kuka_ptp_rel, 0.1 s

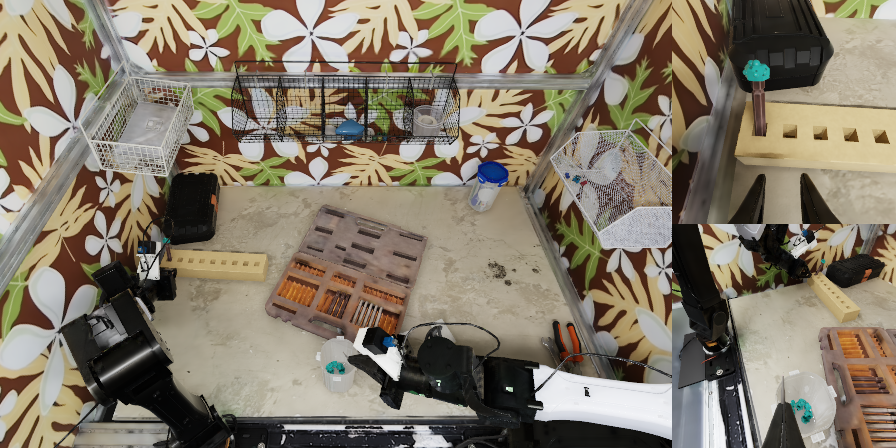R joints 76 57 40 -8 7 3, 101 28 228, 32 85 -41, 93 -36 -1, 2. L joints 39 98 44 15 32 23, 376 494 71, 83 -2 -56, 0 -100 3, 24. Camera -116 60 885, 63 0 -78, 0 -100 0

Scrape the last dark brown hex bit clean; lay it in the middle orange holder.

R: GRIP(0.0)
L: PTP_REL {A1 0.68, A2 1.21, A3 0.92, A4 0.42, A5 0.51, A6 -0.10}
L: GRIP(24.8)
